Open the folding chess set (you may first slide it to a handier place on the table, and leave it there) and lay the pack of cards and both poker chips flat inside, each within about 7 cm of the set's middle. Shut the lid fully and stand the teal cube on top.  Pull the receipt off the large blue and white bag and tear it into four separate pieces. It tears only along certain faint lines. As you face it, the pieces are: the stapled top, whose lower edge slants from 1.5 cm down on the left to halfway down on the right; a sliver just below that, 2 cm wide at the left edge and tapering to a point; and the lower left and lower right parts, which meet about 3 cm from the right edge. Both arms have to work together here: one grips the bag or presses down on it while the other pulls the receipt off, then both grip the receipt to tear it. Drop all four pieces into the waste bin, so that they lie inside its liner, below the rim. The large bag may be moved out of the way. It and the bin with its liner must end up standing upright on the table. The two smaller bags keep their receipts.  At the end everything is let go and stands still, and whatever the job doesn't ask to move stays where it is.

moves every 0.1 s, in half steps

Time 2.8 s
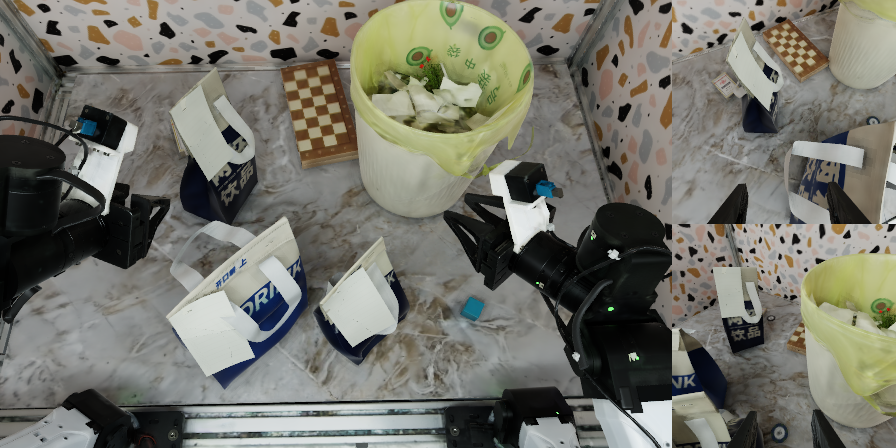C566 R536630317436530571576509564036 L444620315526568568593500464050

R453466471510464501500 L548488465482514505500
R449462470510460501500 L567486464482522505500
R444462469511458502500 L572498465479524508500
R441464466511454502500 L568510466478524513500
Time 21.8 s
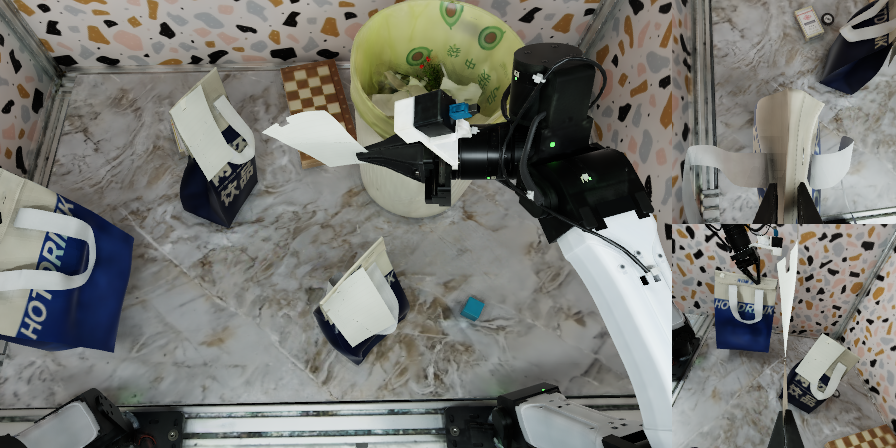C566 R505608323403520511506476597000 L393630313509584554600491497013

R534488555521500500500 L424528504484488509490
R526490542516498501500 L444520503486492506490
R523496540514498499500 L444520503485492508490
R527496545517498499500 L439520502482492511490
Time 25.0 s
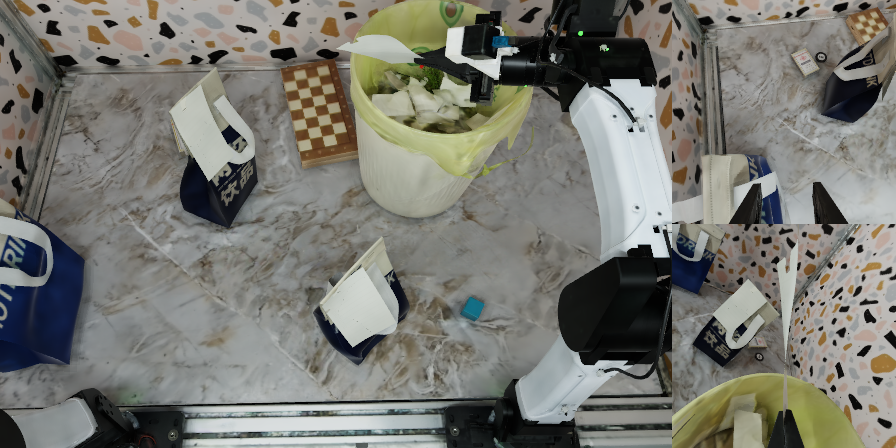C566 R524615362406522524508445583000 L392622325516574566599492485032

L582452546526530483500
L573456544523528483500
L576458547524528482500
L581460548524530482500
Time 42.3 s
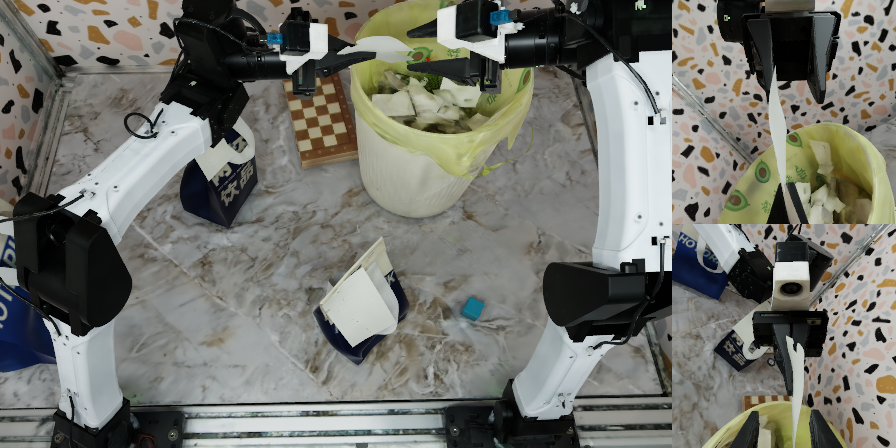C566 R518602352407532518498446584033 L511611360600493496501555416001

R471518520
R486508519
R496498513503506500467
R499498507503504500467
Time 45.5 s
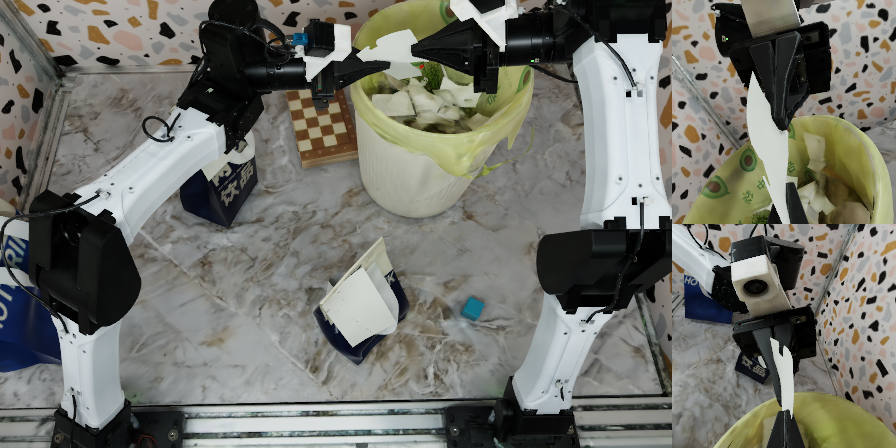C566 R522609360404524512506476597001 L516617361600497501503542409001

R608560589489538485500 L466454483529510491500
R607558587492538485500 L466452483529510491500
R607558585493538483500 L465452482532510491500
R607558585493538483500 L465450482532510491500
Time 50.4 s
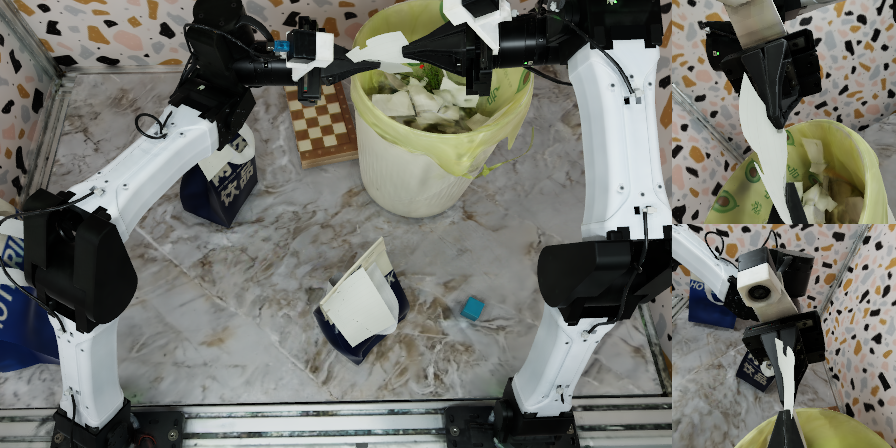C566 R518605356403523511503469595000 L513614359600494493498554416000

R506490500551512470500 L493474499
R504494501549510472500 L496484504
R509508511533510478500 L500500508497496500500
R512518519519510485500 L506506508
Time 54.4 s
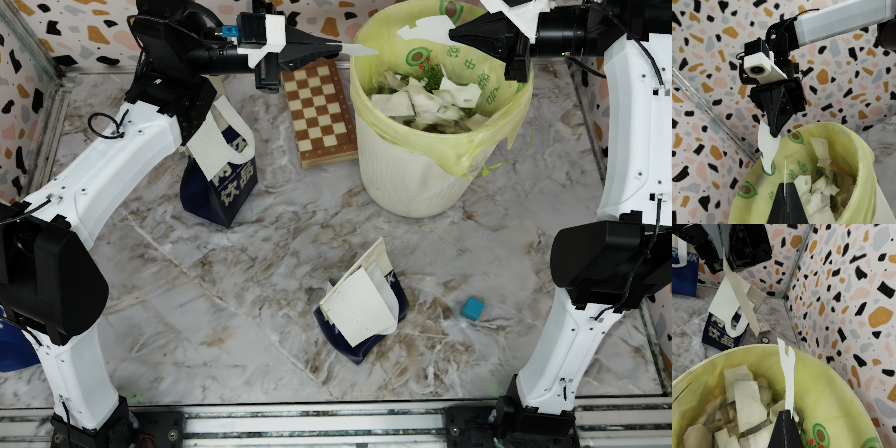C566 R536613370410531529519468593000 L501606359600492496501555417001

R512532505469506507500 L503510505
R507528501472506507500 L503512505
R509528502472506507500 L504510504
R510528501473506506500 L503512505
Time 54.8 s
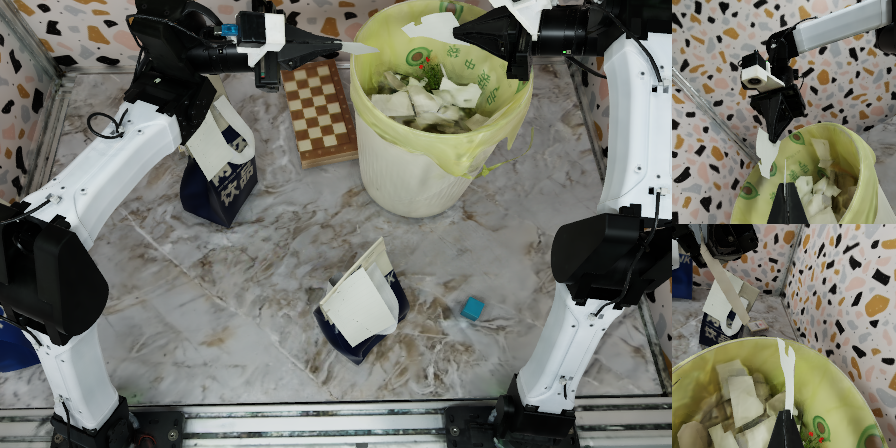C566 R537614373410531531523473593000 L501606359600492496501556417001

R508532500473504506500 L503514505
R506534500472504504500 L503514505
R506532500473504506500 L503512503
R505526497473504506500 L503506500
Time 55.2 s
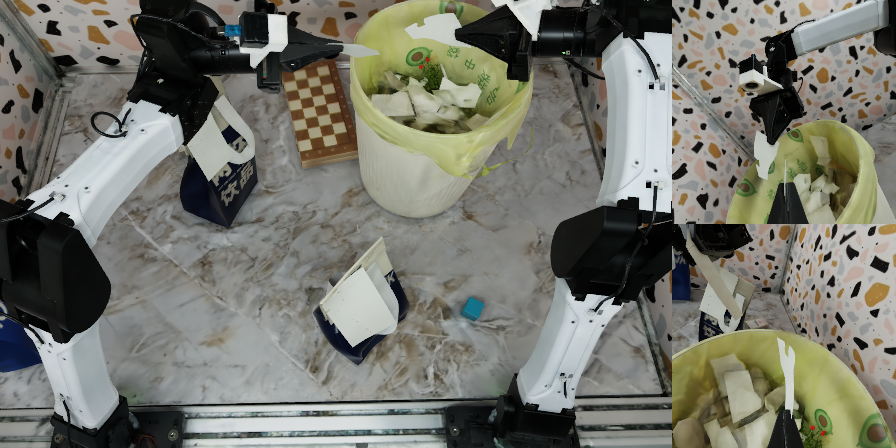C566 R539617375410531531525477594000 L501608359600493496501554416001

R504520493478504504500
R501518490479502505500
R499516489480500504500
R499518486480500504500
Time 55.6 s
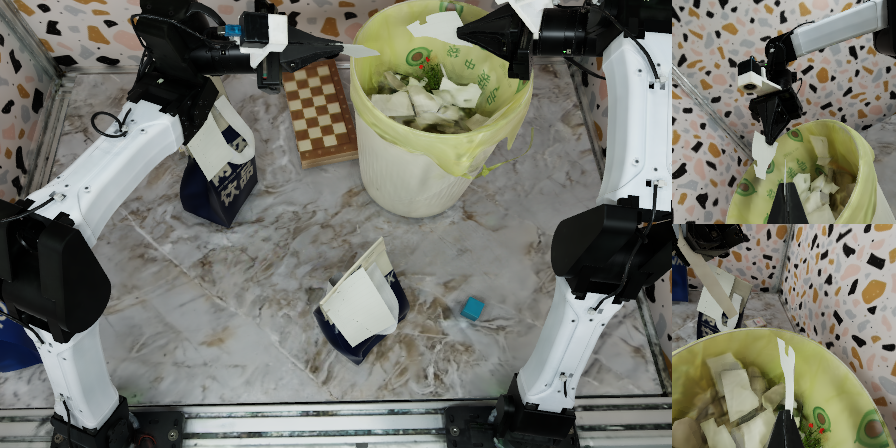C566 R539618376410531532526478594000 L501608359600493496501554416001

R498518485480500504500
R498516482479500503500
R498516482480500504500
R498510485485500502500
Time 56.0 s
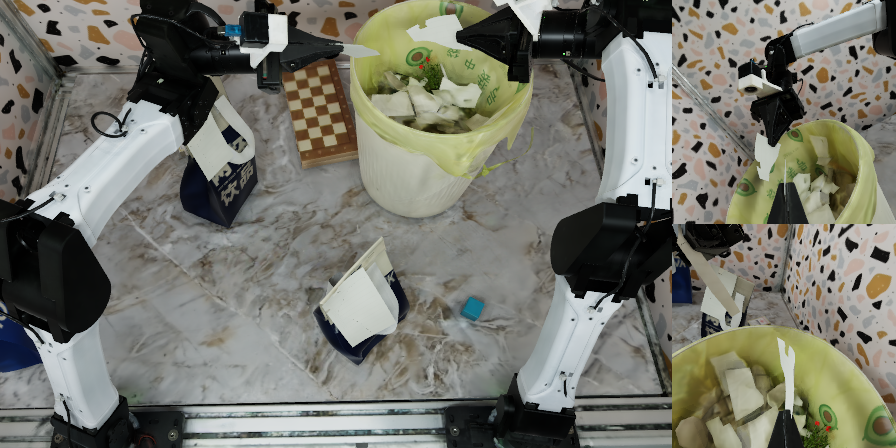C566 R539619376410531530526483595000 L501608359600493496501554416001

R498508487489500501500
R498504490493500502500
R500502494
hold
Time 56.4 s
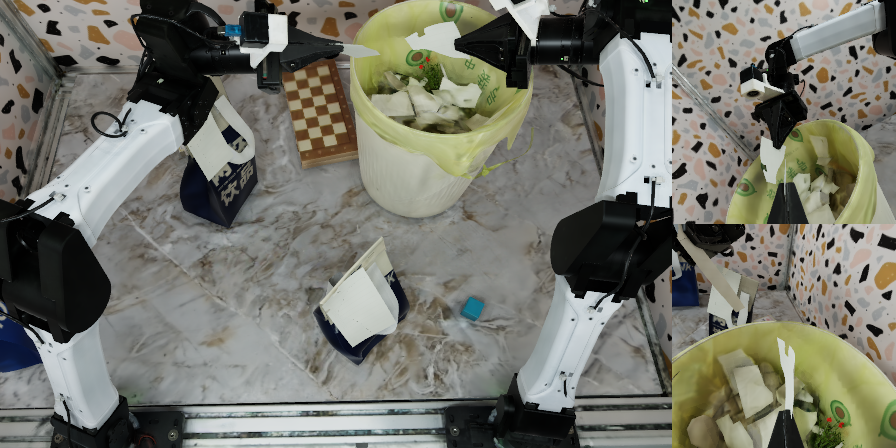C566 R539621375410532529526489596000 L501608359600493496501554416001

R500490497
R500488497
R500488497
R500488497
R500488497
R499488499
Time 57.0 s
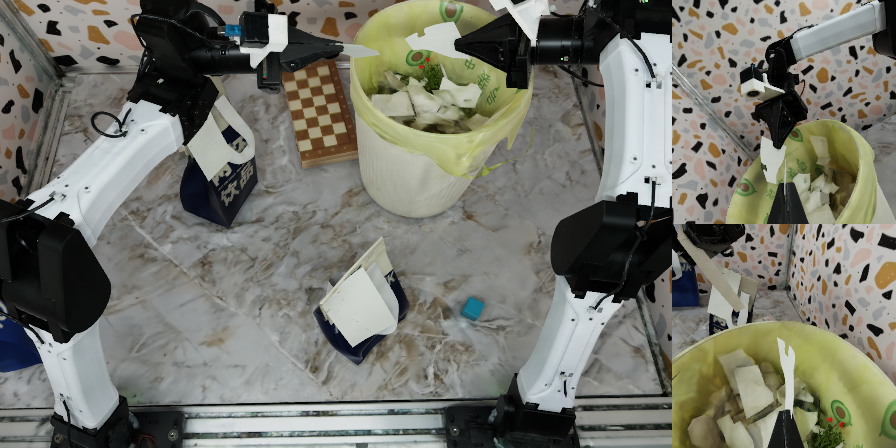C566 R539621374410532529526489596000 L501608359600493496501554416001

R500490500
R500494500
hold
hold
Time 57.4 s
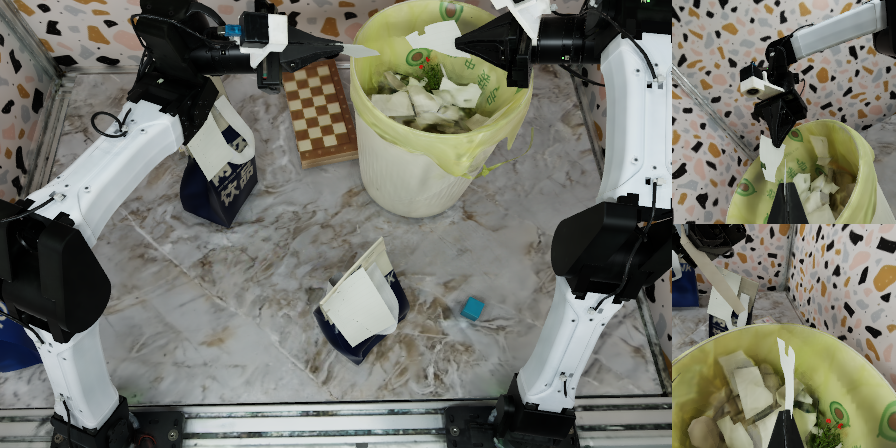C566 R539620374410532529526488596000 L501608359600493496501554416001

R500498500501500499534
R500498500501500499534
R500498500501500499521
hold
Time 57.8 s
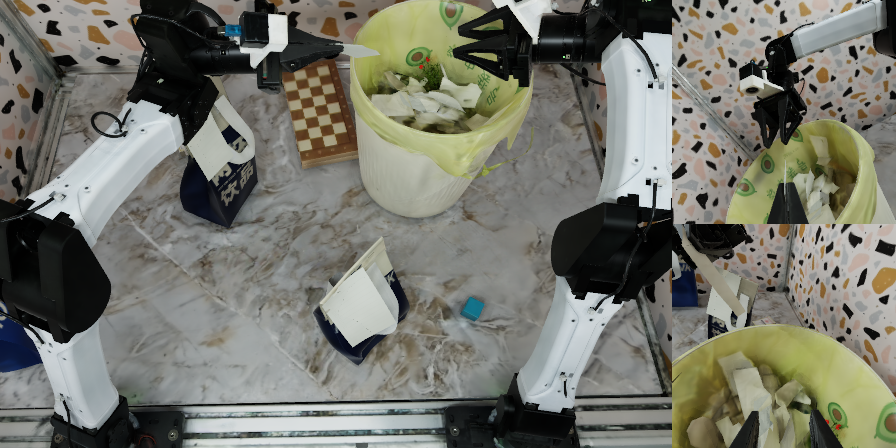C566 R539620374410532529526487596033 L501608359600493496501554416001

hold
hold
R474494487511492494500
R449484476522484490500
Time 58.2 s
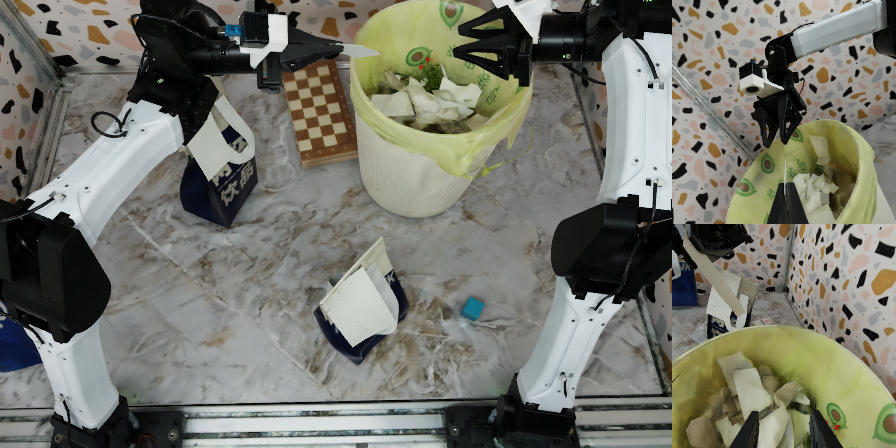C566 R539619374410531529525485596033 L501608359600493496501554416001

R430474464533478487500
R417468458540474485500
R419472462543474482500
R425480470544474481500
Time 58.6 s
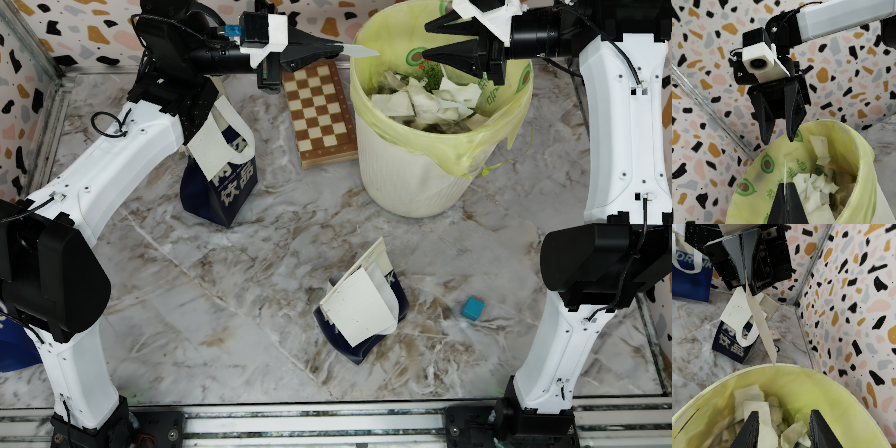C566 R525612366408531522510465593033 L501608359600493496501554416001

R431490478540478482500
R435496482533482484500
R449512492522486485500
R458516502516494488500
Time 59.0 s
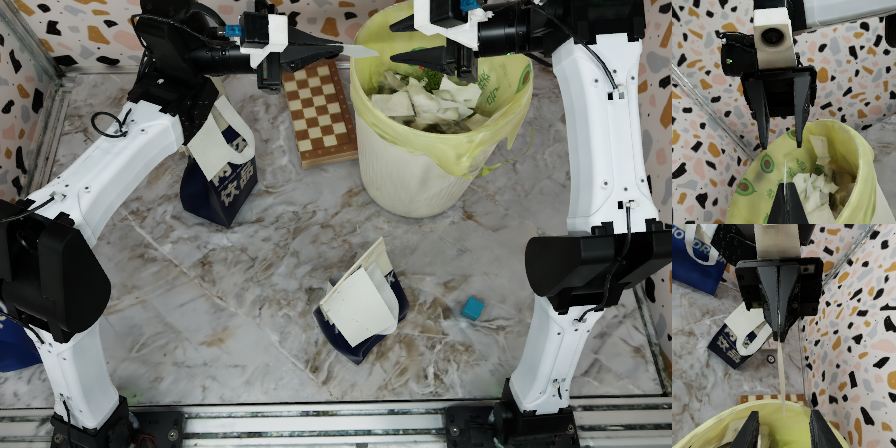C566 R515608362407533517497449586033 L501608359600493496501554416001

R465518509511498491500
R470534519502500491500
R478526518503502494500
R481522518
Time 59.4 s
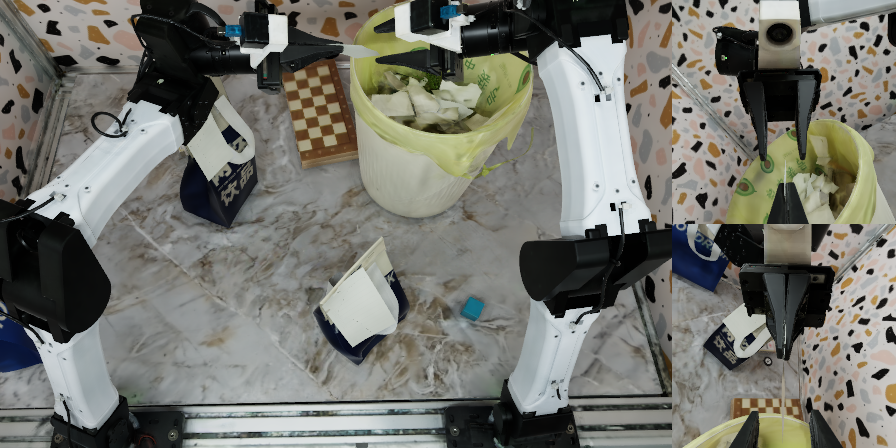C566 R511609362407534516494446584033 L501608359600493496501554416001

R481526518
R478520515
R478514513
R479512511
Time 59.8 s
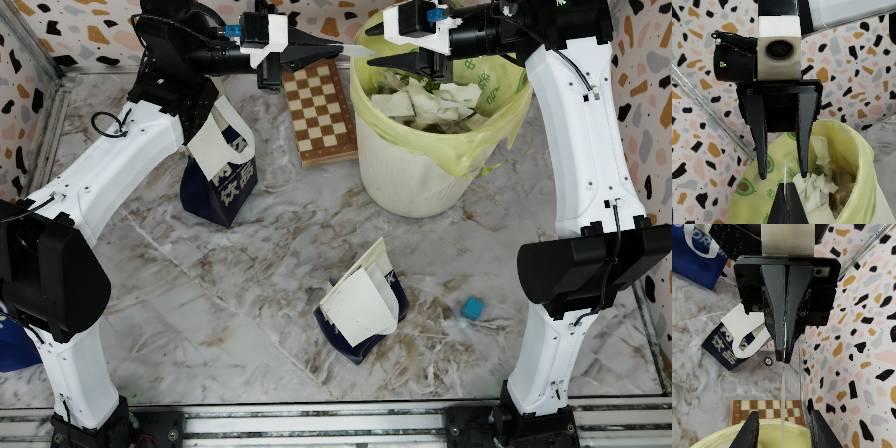C566 R508611363408535516494446584033 L501608359600493496501554416001

R482514511
R488514511
R491512510
R493510507497504497467
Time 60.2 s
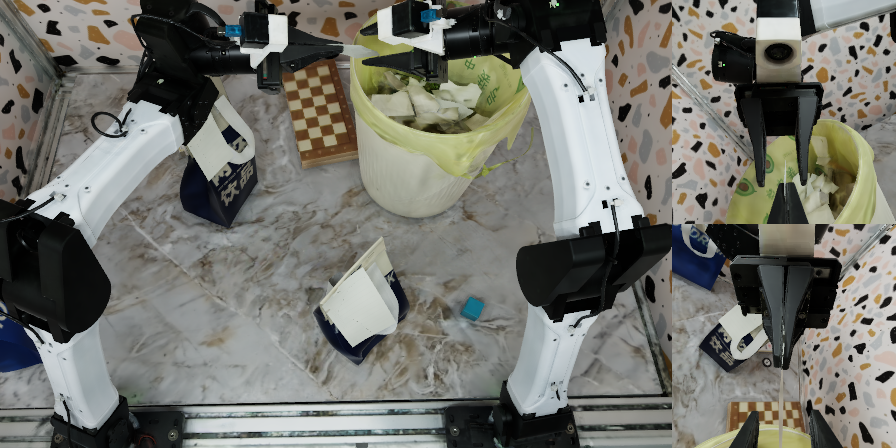C566 R507612364408535516494446584023 L501608359600493496501554416001

R493510507497504497467
R495510506497504497487
R493510507
R495510506
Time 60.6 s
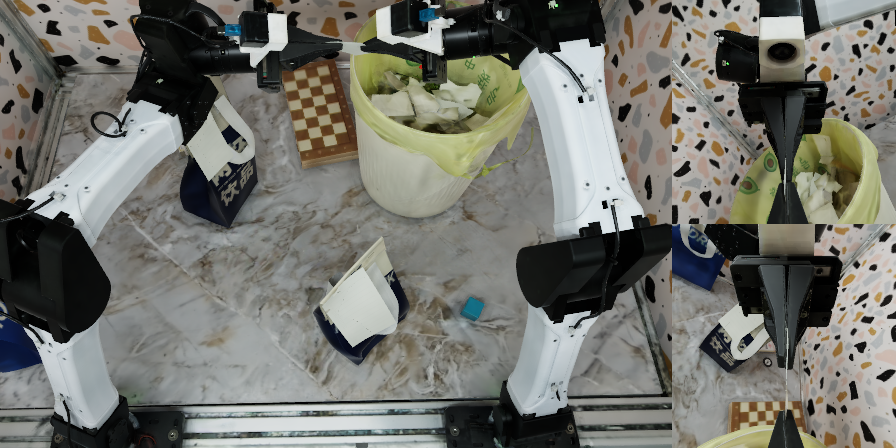C566 R507612364408535517495446584000 L501608360600492498502555416001

R496510504
R497508506
R499508504
R499508504 L501500496
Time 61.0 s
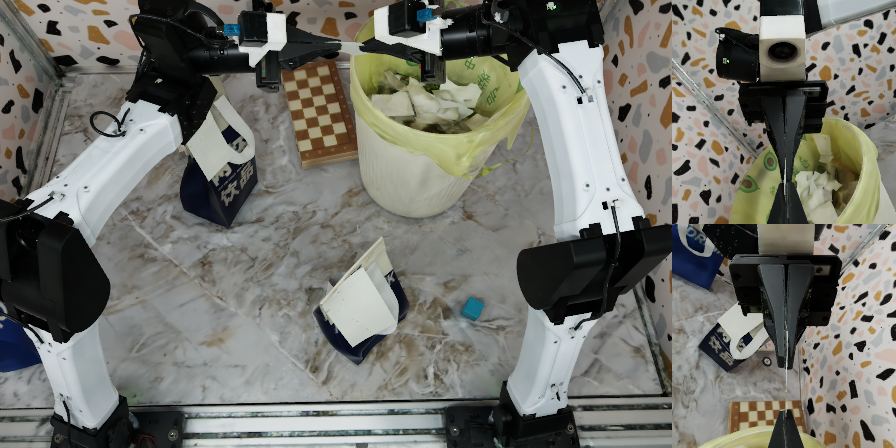C566 R506612364408535517495446584000 L500608360600492498502554416000

R499508504 L501498496
R499506504 L501498496
R500506503 L501498496
R500506503 L501498496
R500506503 L501498496
R499504501 L501496496
R499504501 L501498496
R499504501 L501496496
R499504501 L501498496
R499504501 L501498496
R499504501 L501496496
R499504501 L501496496
R499504501 L501496496
R499504501 L501496496
R499504501 L501498496
R499504501 L501498496
L501496496
L501498496
L501498496
L500498497
L501498496
hold
L501498499500502500519
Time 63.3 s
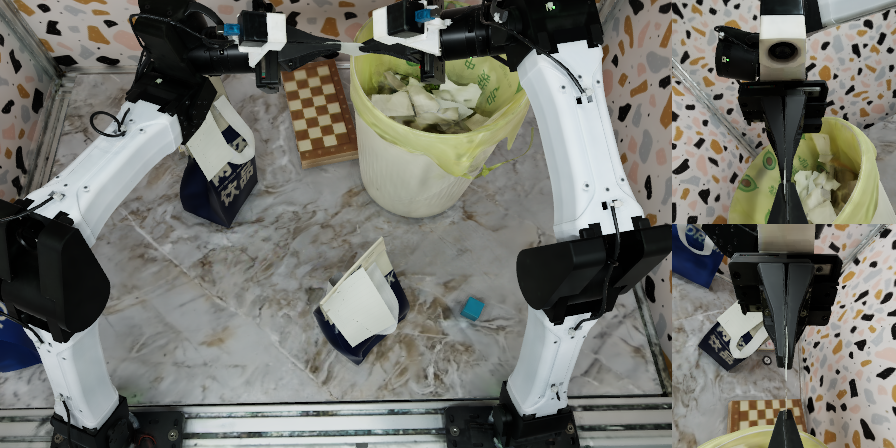C566 R506612364408536518495446584000 L500608360600493497501554416003

L501498499501502499519
L501496501501498499512
R508492500 L491498519499490499500
R510486498 L489500525497488500500
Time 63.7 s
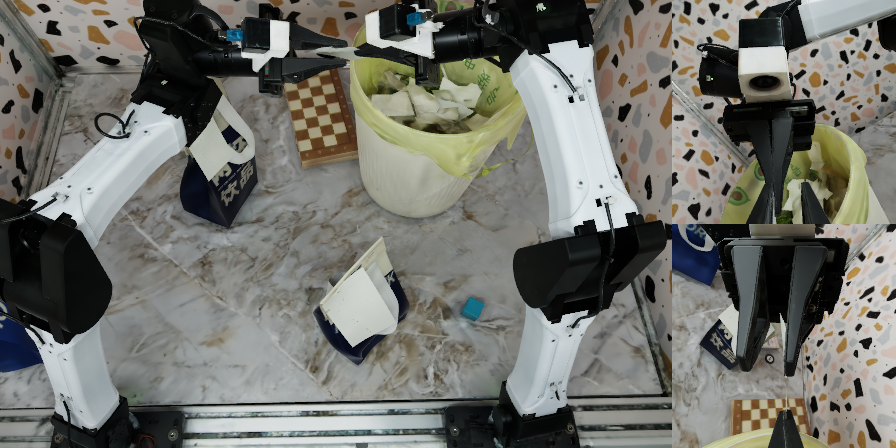C566 R505615365409537517494447585000 L502608357599493492497555417018

R508486497 L488500522497490500500
R505486494 L485498516499490499500
R505486494 L481494512497490497500
R503486494 L476494508497490497500
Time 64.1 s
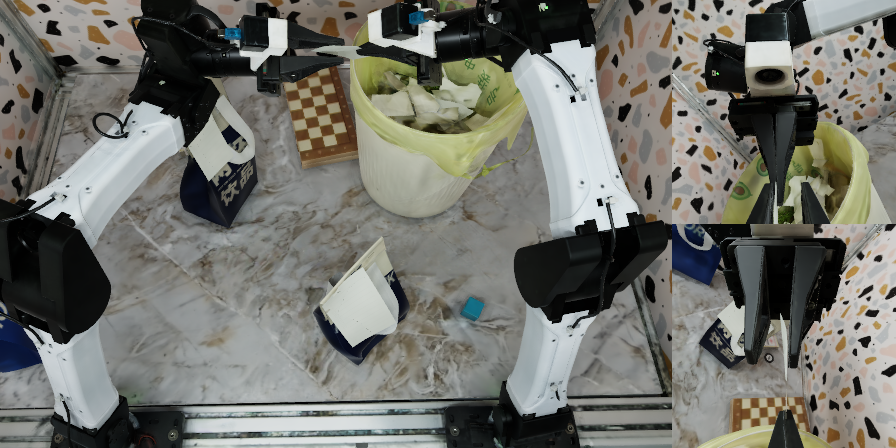C566 R506615365409537518495447585000 L501608358600493494499554416018

R501488493 L477488501498490496500
R498488493 L477482498501492496500
R500490494 L477480498501492496500
R500490494 L482484500501492496500
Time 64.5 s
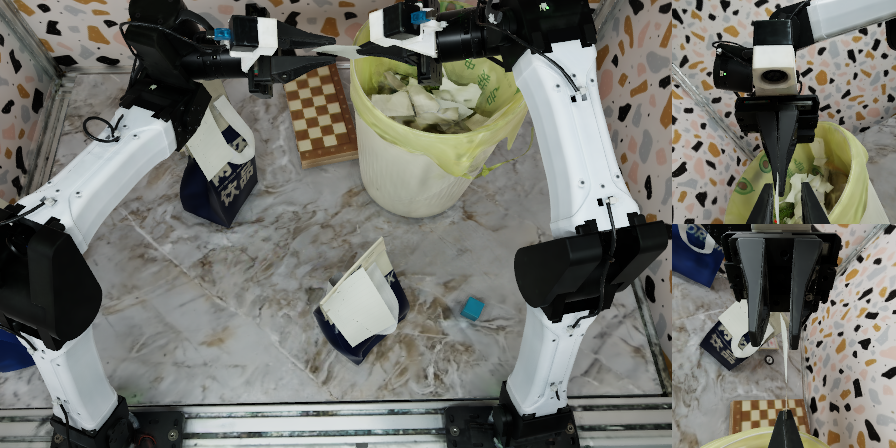C566 R506614365408536517495448585000 L498607357600492497502553415018

R501492496 L486490504500494497500
R501492496 L492494503
R501492496 L493496505
R500492497 L493496505
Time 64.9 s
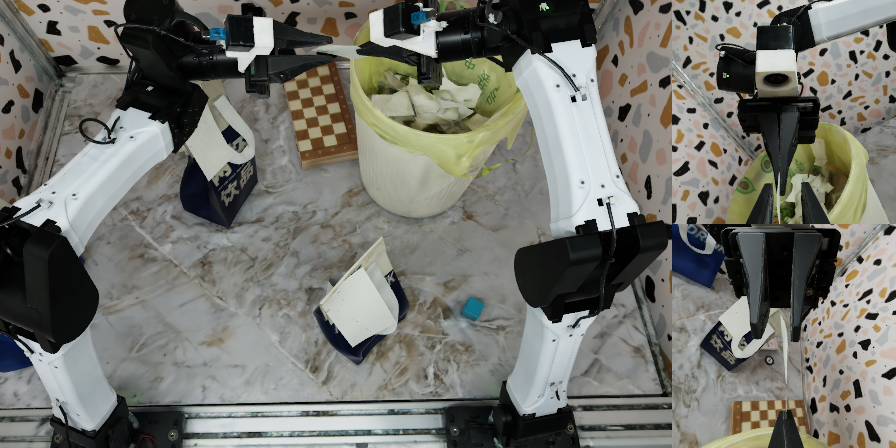C566 R506614365408536517495447585000 L498606357600491497503553415018

R500492497 L493496505
R500492497 L493496505
R500494497 L496496502
R501498499
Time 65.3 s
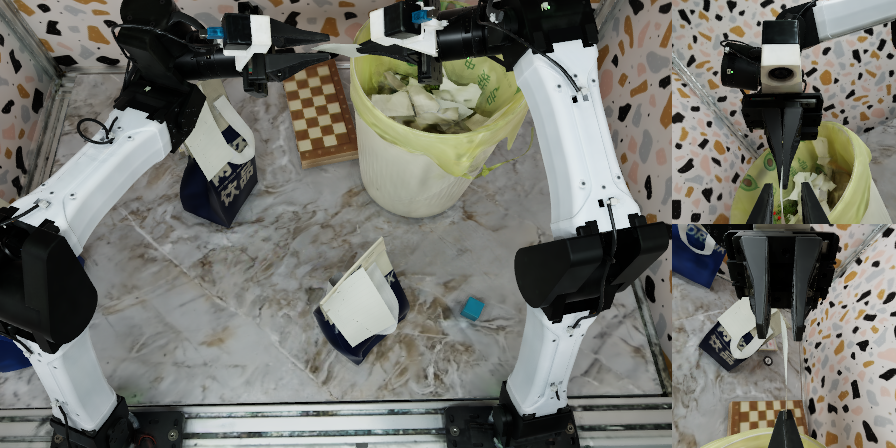C566 R506613364408536517495447584000 L497606358600491499504553415018

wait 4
L499498499
L496494496
L496494496
L497496497
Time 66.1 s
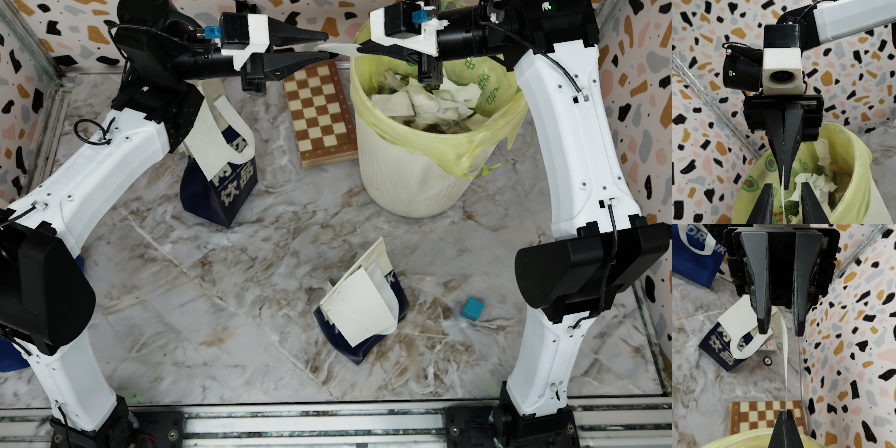C566 R506613364408536517495446584000 L496605357600490499505554416018

hold
hold
L500502500499500501481
L500502500499500501481
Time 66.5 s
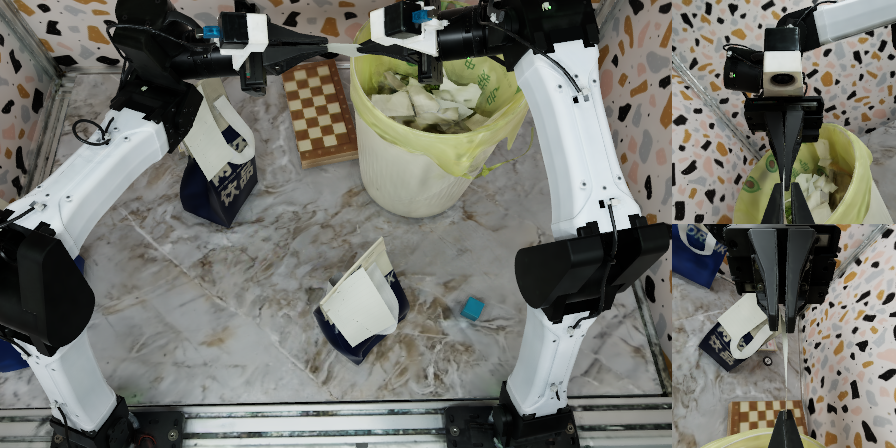C566 R506613364408536517495447584000 L496605357600490499505554416003

L500502500500500500494
hold
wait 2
R513506504
R526512507
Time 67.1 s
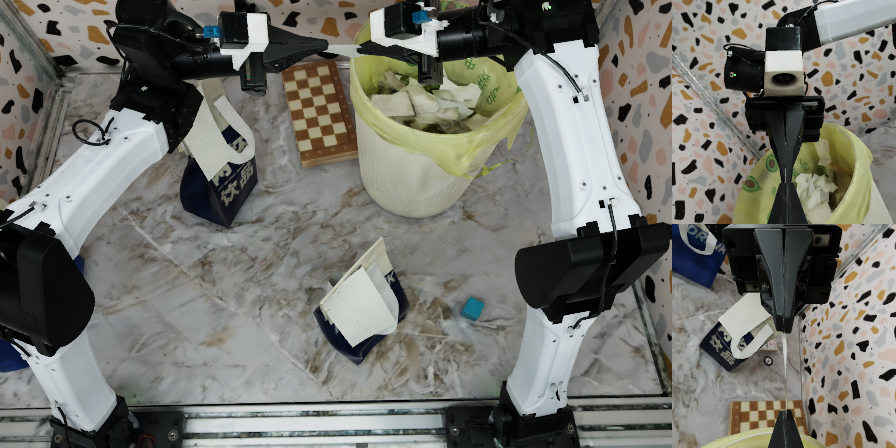C566 R506613364408536517494446584000 L496605357600490499505554416000

R525512509
R533516511
R538520515 L496502502
R541522518 L493502502
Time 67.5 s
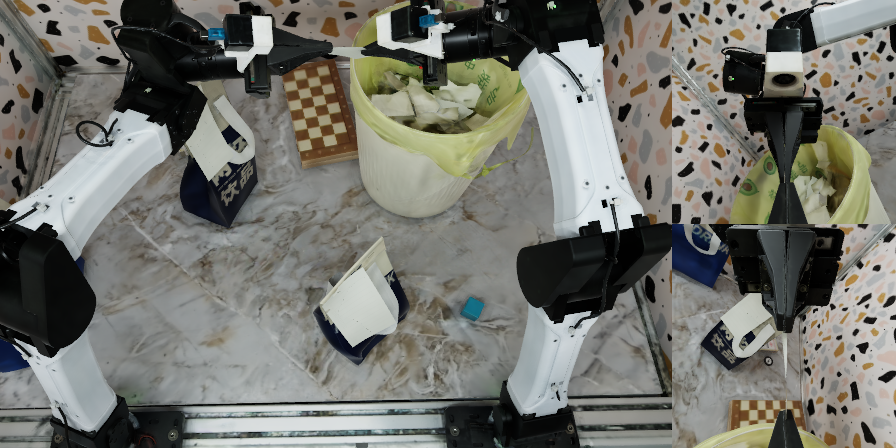C566 R507613363408535515493445583000 L498605356599490499504553416000

R538522521 L490502505
R541524523496504499500 L488500508
R543526527496506499500 L485500508
R547528529496506499500 L484500509
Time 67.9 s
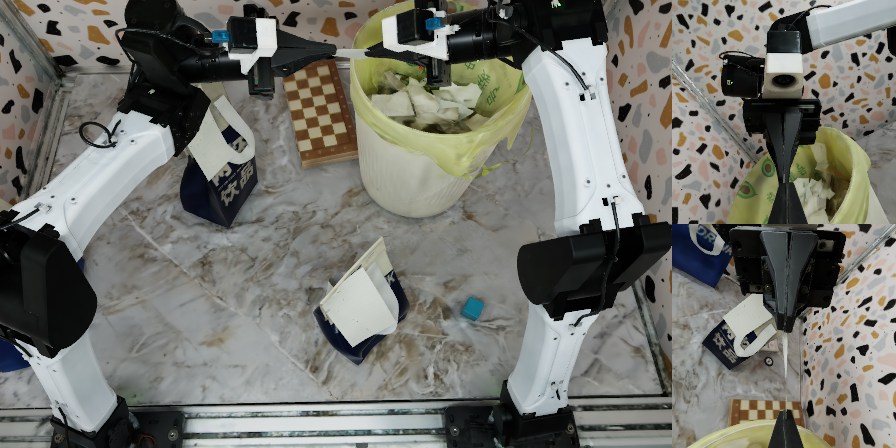C566 R508613363407535514492444583000 L499605356599490498504553416000

R550532528494508497500 L482500511
R553532531493508499500 L481498512
R549532533493510499500 L478498515
R549532533493512496500 L475498516
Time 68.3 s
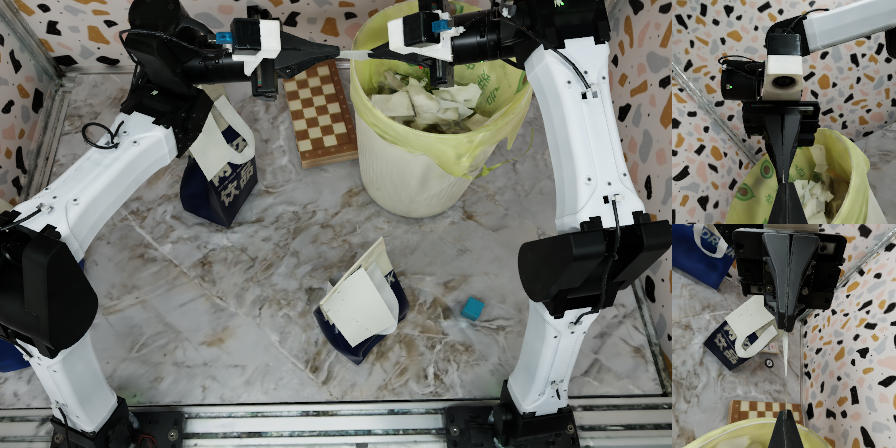C566 R509614363407534513491444582000 L500605355599490498504553415000

R546532533493512496500 L474498517
R546532533493512496500 L475498516
R546532533493512496500 L474498517
R546532533491512495500 L474498517
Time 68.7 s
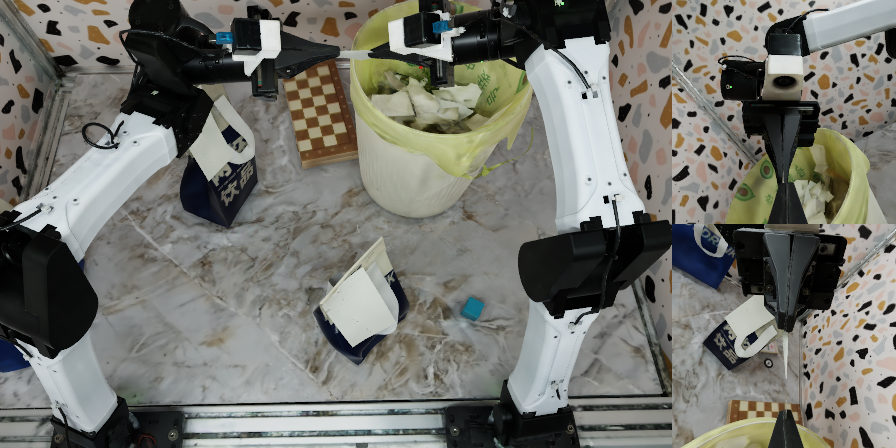C566 R509614363407533513490443582000 L500605355599490498504553415000

R546532533490514496500 L474498517
R546532533490514496500 L474498517
R546532533490514496500 L474498517
R546532533491514495500 L474498517
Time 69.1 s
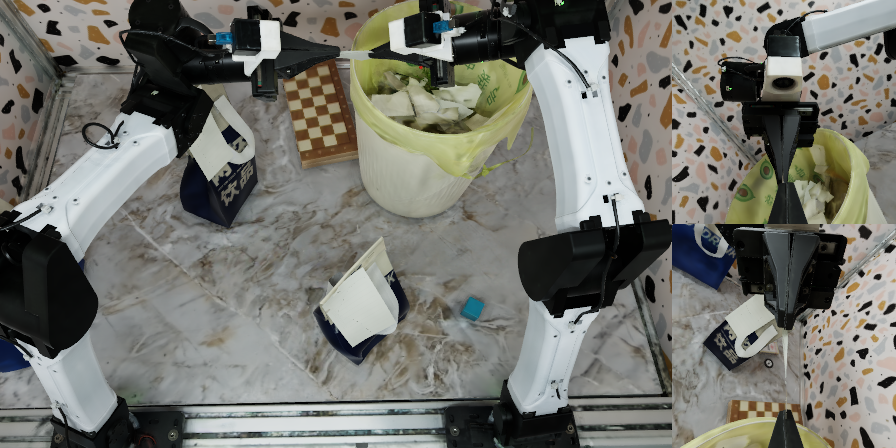C566 R509614363407533512490443582000 L500605355599490497503554416000

R546530533491514495500 L474498517
R543530533493514496500 L474500517
R541528532493512496500 L476500518
R512526519494504497500 L492500506
